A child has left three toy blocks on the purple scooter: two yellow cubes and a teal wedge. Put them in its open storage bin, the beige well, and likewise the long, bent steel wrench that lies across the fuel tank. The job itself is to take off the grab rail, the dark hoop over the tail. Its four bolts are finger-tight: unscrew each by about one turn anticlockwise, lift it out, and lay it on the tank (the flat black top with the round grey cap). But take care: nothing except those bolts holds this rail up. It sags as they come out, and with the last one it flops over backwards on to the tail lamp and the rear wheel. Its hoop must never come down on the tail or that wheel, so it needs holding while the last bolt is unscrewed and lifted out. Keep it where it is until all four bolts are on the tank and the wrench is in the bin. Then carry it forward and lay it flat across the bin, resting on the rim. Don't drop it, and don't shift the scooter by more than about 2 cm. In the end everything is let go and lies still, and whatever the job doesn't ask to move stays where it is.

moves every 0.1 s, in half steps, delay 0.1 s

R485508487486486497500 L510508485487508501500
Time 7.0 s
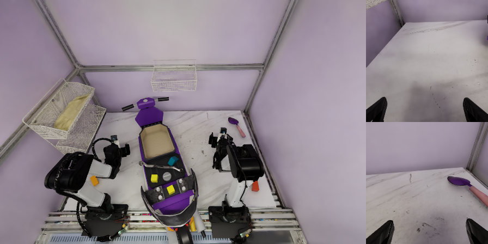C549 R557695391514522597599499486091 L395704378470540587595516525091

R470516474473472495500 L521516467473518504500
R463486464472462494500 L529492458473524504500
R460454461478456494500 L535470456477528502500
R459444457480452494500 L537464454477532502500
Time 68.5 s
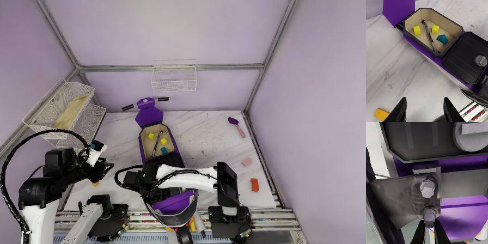C549 R471683294500600500591500541012 L418652323536569563586501450041

R498504504501338499490
R498504504501380499490
R496504504501422499490
R494504503503458500490
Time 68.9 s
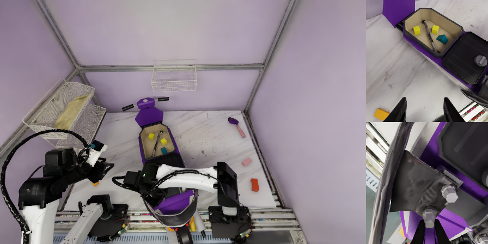C549 R472683295501600500551499586012 L418652323536569563586501450041

R494504503501476501490
R494504503501486501490
R497504503501490501490
R497504503501494499490
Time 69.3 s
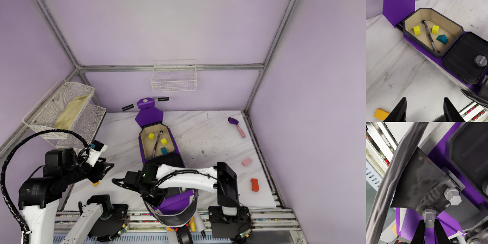C549 R472683295501600500544499590012 L418652323536569563586501450041

R497504503
R496504501
R497504500
R497504500
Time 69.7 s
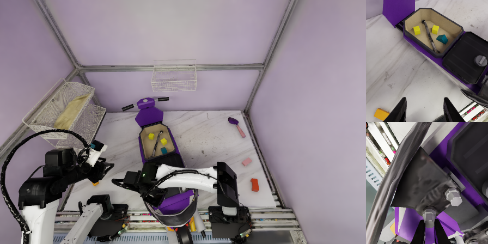C549 R472683295502600500542499591012 L418652323536569563586501450041

R496504501500456500490
R497502503500412500490
R497502500500376500490
R497502500500358500490
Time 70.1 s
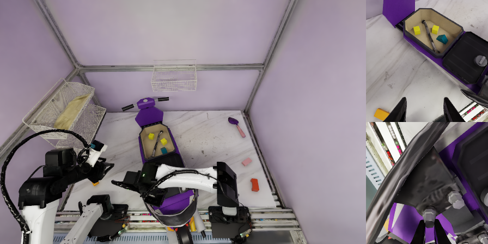C549 R472683295502600501513499599012 L418652323536569563586501450041

R497502500500348500490
R496502501499342501490
R496494498499384501490
R494486497499426501490
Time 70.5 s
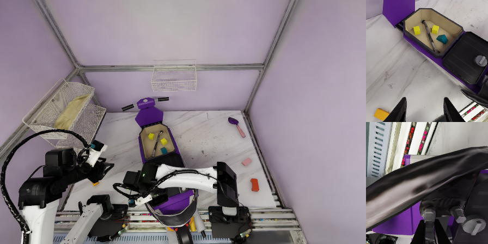C549 R472683295502600502447499585012 L418652323536569563586501450041

R494480494499462501490
R496472496497482503490
R497472497498492504490
R499466496497496506490
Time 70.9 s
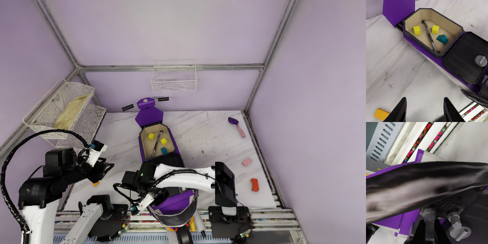C549 R472683296504600502435501576012 L418652323536569563586501450041

R497458494498498507490
R496450496497500508490
R496442496498500510490
R496442496498500513490
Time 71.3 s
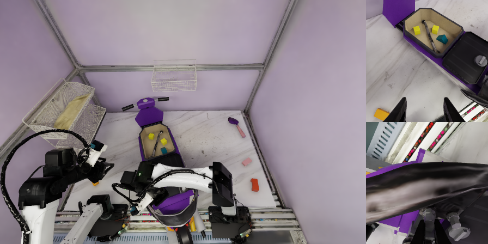C549 R472682296507600502434504575012 L418652323536569563586501450041

R497444494500500514490
R497444494500502517490
R497444494500502517490
R499444496500502517490
R499444496500502517490
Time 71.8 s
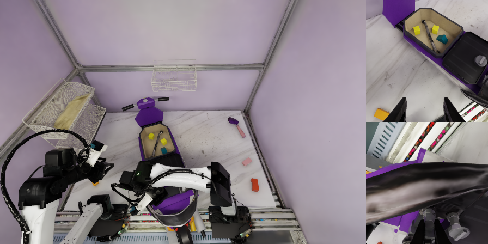C549 R471682296508600501434504575012 L418652323536569563586501450041

R499446496498502516490
R503476494497502508490
R507512496
R509532497496500487490
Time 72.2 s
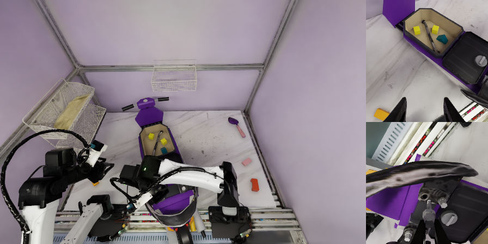C549 R470671295495600502434495575012 L418652323536569563586501450041

R507532499499500487490
R504528499499500490490
R503520500500500492490
R501510501
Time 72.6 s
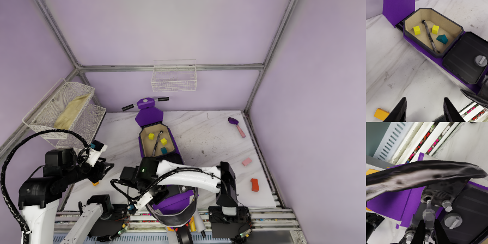C549 R471675295500600501433500575012 L418652323536569563586501450041

hold
hold
hold
R491486508504522510490
R484472515507544519490
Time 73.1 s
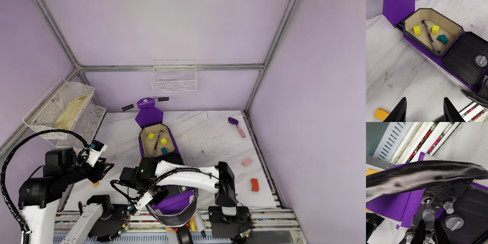C549 R471675295501600501435500576012 L418652323536569563586501450041

R465462536510574540490
R448450555514594558490
R451450577519614570490
R455454592519628575490
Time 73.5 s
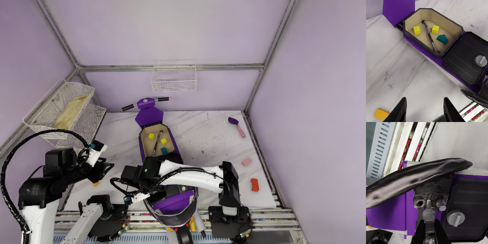C549 R467673299486599508469488594012 L418652323536569563586501450041

R459464597519634578490
R455466601519638581490
R452470603523638585490
R453470608523640588490
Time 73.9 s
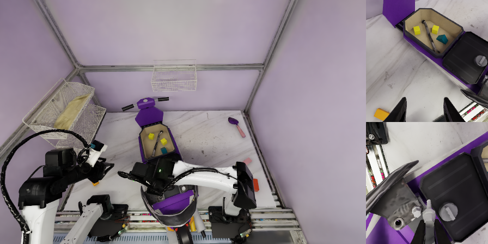C549 R465675311472591531534479592012 L418652323536569563586501450041

R459484605525634584490
R462490599525628581490
R461502584522602564490
R462512567520576550490
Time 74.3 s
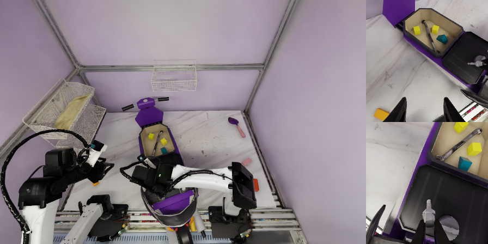C549 R462679323474579556584489553012 L418652323536569563586501450041

R471512547516548537490
R478508535513530529490
R488506525512518519490
R492506521511512512490
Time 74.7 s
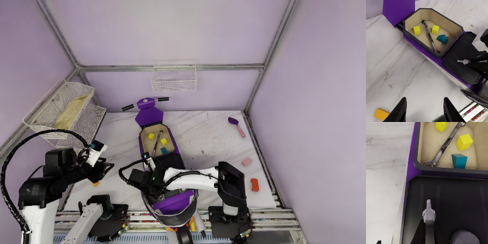C549 R459685326477575562592496538012 L418652323536569563586501450041

R494500520511510509490
R494490520511508509490
R492488518511508509490
R492486518510506507490
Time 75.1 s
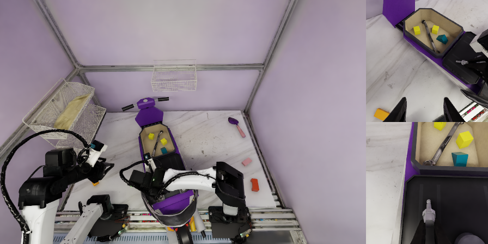C549 R459686326478574563593497537012 L418652323536569563586501450041

R494486517510506507518
R494486517510506507518
R495488515508506506515
R497490511507504504500
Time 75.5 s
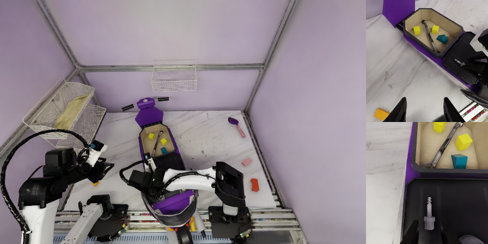C549 R459685328477572565594498535029 L418652323536569563586501450041

R500494508
R498496504
hold
hold
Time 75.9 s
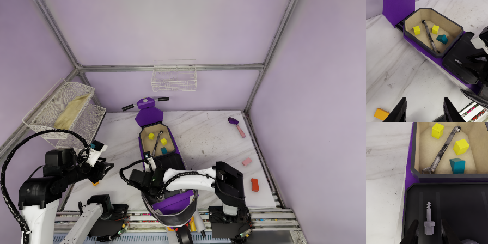C549 R459685329477571567594498534029 L418652323536569563586501450041

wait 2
R530496485490506493500
R557492473481512485500
R579474452465522489500
R585448436452530496500
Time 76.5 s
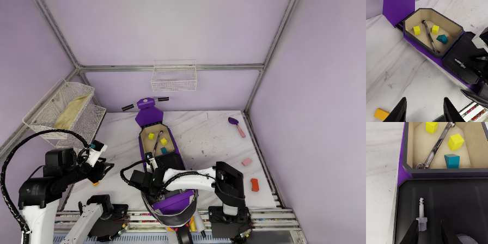C549 R464686327485575564595494529029 L418652323536569563586501450041

R600440416436542503500
R617448400422550499500
R634466392411556499500
R639474387404560498500
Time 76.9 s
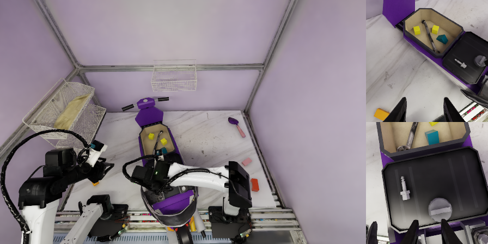C549 R476678318494590542600503508029 L418652323536569563586501450041

R630486401414556499500
R615496412426548501500
R591514430445532497500
R569524442461520493500
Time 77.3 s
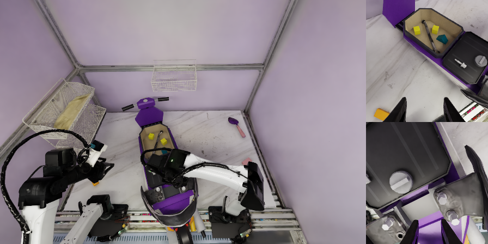C549 R493677310498599512598504480029 L418652323536569563586501450041

R539516457475508494500
R523506467483504497500
R515496475487502501500
R513494476489500500500
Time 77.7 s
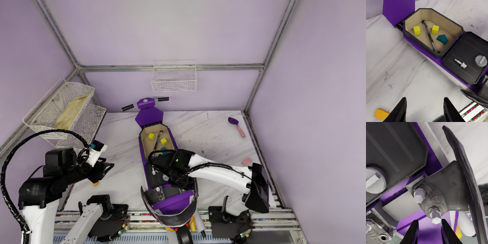C549 R496680307501600505597500476029 L418652323536569563586501450041

R513494479489500500500
R513492479489500500500
R513494482492500500500
R512496486493500498500
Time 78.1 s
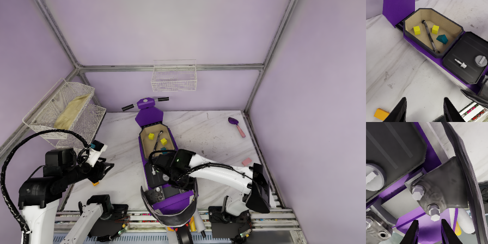C549 R497679305500600502597501476029 L418652323536569563586501450041

R509498492
R504502496
hold
hold
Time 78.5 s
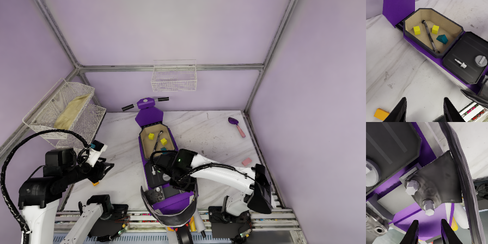C549 R498679304500600500597500476029 L418652323536569563586501450041

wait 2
R500510503
R500518503
R499524501
R493516504
R489512505503498506500
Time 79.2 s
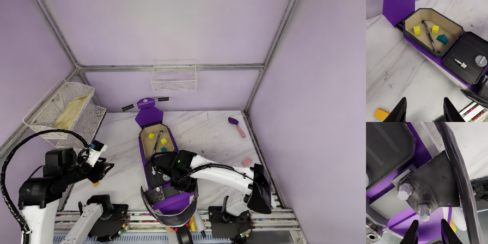C549 R499682304503600499597497475029 L418652323536569563586501450041

R489512505503498506500
R491514505
R491508505
R489504505503500506500
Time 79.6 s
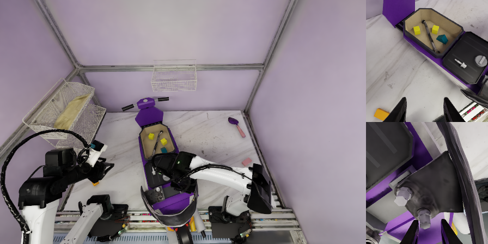C549 R499684304503600499597497475029 L418652323536569563586501450041

R490500504503498506500
R491500503
R491500503
R491498503503498503494
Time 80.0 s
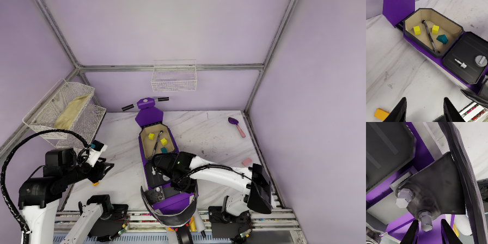C549 R499684304502600499597498475029 L418652323536569563586501450041

R494498503503498503494
R496498501
hold
hold
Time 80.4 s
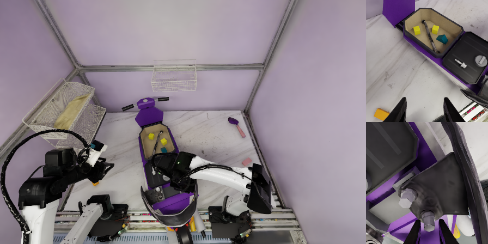C549 R498684304501600500597499475023 L418652323536569563586501450041

hold
R501498501501500501477
R501498501501500501477
R501498501501500501490
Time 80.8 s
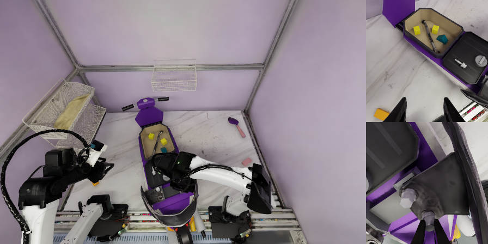C549 R498684304500600500597500475012 L418652323536569563586501450041

R499500501500500500490
R500500503500500500490
R500500500500456500490
R500500500501412499490
R500498500501376499490
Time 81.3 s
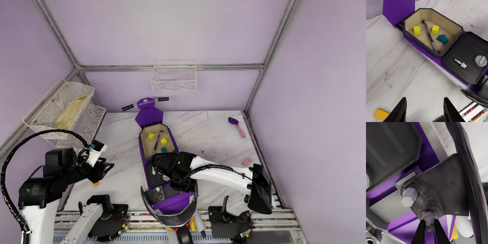C549 R498684304500600500599500490012 L418652323536569563586501450041

R499498501501356499490
R499498501500348500490
R499498501500342500490
R499498501500340500490
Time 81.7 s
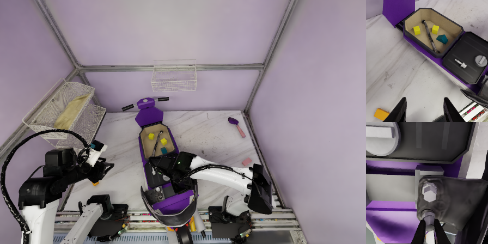C549 R498684305501600501583499556012 L418652323536569563586501450041

R497498500500338500490
R497496497499338499490
R497496497499338499490
R497496497499338499490
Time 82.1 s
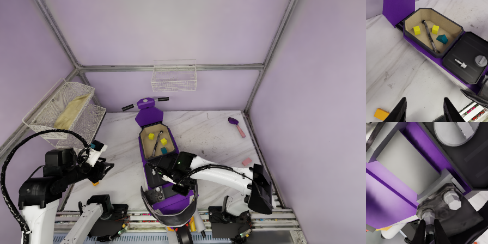C549 R498684305501600502521498598012 L418652323536569563586501450041

R497496497497338500490
R497496497497382500514
R499498496497426500511
R499498496497462500508
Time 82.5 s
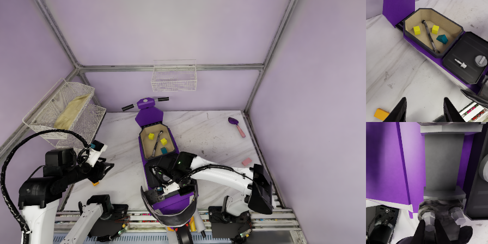C549 R498684305500600502459498591022 L418652323536569563586501450041

R499498496497482500500
R499498496497492500500
R499498496
R499498496497542500500
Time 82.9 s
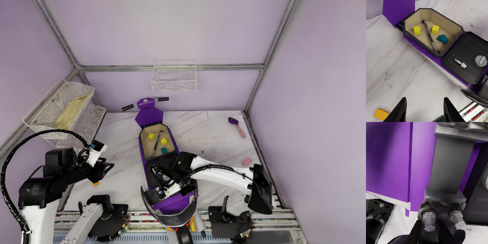C549 R498684305500600502452498588021 L418652323536569563586501450041

R499498496496590501500
R499498496496628501500
R499498496496648501500
R499498496496658501500
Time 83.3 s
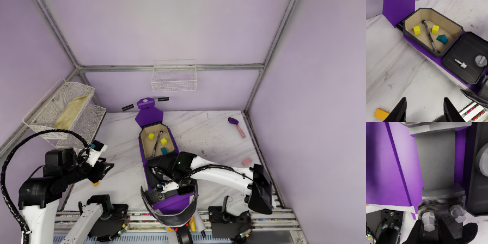C549 R498684305500600502495498600021 L418652323536569563586501450041

R499498496496662501500
R497498494497666503500
R497498494497668503500
R497498494497668503500
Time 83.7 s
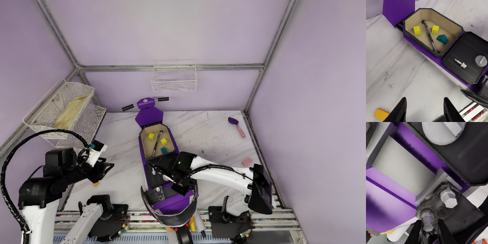C549 R498684305501600502564498577021 L418652323536569563586501450041

R497498497497668503500
R497498497497668503500
R497500497497668503500
R497498497497624503479
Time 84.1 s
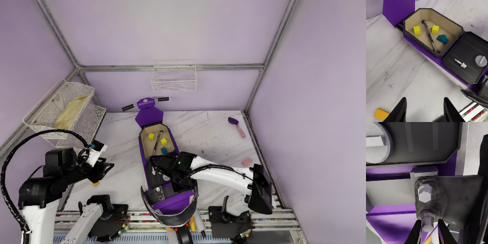C549 R498684305500600502600499510021 L418652323536569563586501450041

R499498499497580500479
R499500499497544500489
R500498497497526500489
R499498496497518500489
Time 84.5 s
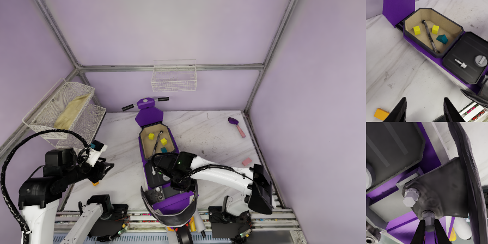C549 R498684305500600501598500481012 L418652323536569563586501450041

R499498496499468499490
R500498497499420499490
R499498499499378499490
R499498499499356499490
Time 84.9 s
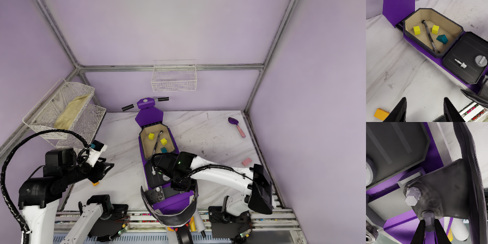C549 R498684305500600502600500503012 L418652323536569563586501450041

R499498499499344499490
R500496497500338497490
R500496497500334497490
R500496497500334497490
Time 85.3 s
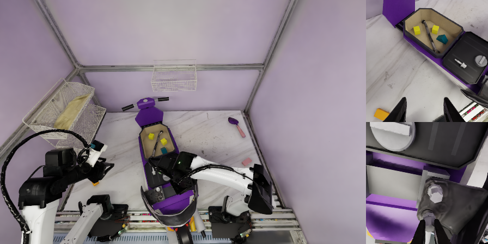C549 R498684305500600502573499569012 L418652323536569563586501450041

R501498499500334497490
R501498499500332497490
R501498499500332497490
R501498499500332497490
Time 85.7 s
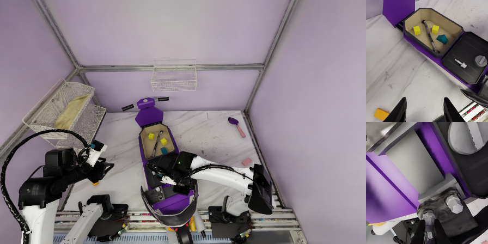C549 R498684305499600502504498600012 L418652323536569563586501450041

R503498497500376497514
R503498497500420497510
R503498497499458499508
R501498499499476499500
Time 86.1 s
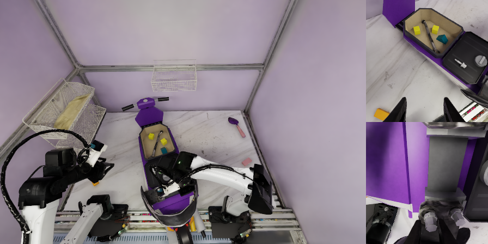C549 R498684305500600501458499591022 L418652323536569563586501450041

R500498500499486499500
R500498500499490499500
R500498500499538499500
R500500500499586499500
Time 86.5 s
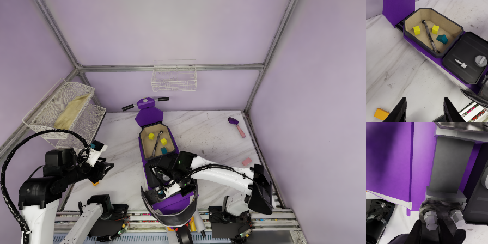C549 R498683305500600501455499589022 L418652323536569563586501450041

R499502499499626501500
R499502499499646501500
R497502500499658501500
R499504501499662501500
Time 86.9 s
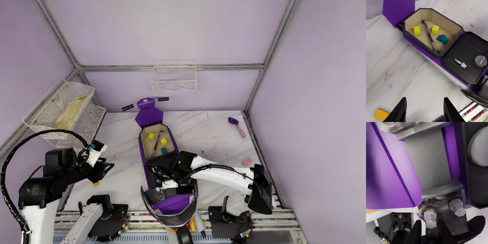C549 R498683305500600501513499599022 L418652323536569563586501450041

R497504500499666501500
R497504500499666501500
R499504499499668501500
R499504501499668501500
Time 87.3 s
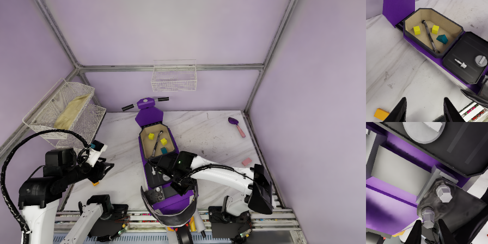C549 R498683305500600501578499563022 L418652323536569563586501450041

R499504501499668501500
R499504501499668501500
R499504501500624500478
R499504501500580500478
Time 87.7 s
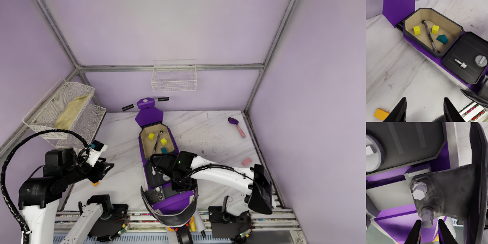C549 R498683304500600500600500495012 L418652323536569563586501450041

R499504501500544500489
R499504501500526500489
R500504503501516499489
R500504503501466499490
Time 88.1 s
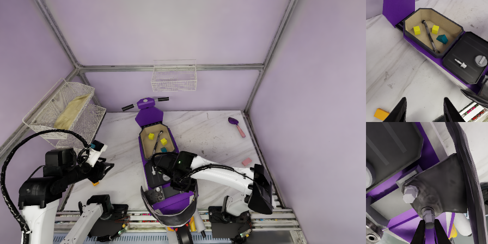C549 R498683304500600500598500478012 L418652323536569563586501450041

R500502503501418499490
R500502503501378499490
R500502503501356499490
R499502501501344499490
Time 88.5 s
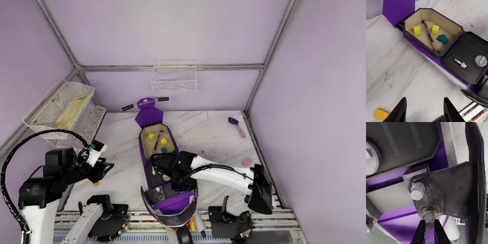C549 R498683304500600500598500521012 L418652323536569563586501450041

R499502501501338499490
R497502500500380500490
R499502501500424500490
R499502501500458500490
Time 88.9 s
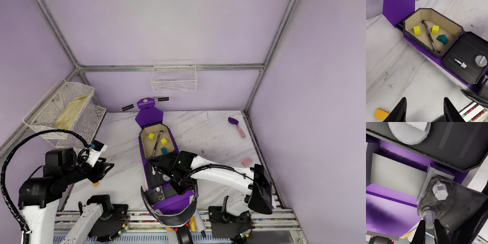C549 R498683305500600501569499572012 L418652323536569563586501450041

R497502500500476500490
R497502500500486500490
R497502500500490500490
hold
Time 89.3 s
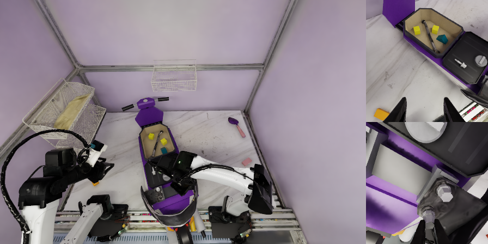C549 R498683305500600501562499578012 L418652323536569563586501450041

hold
hold
hold
hold
